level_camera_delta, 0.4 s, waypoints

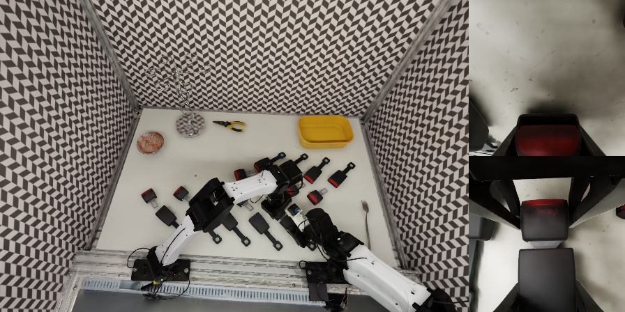R 225 951 274, -43 78 46, 74 1 67, 49. L 172 948 329, 19 97 -18, 74 -2 67, 50. Camera 971, 0 85 53, 100 0 0

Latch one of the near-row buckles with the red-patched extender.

R498496502501499501488 L503499496498501498487
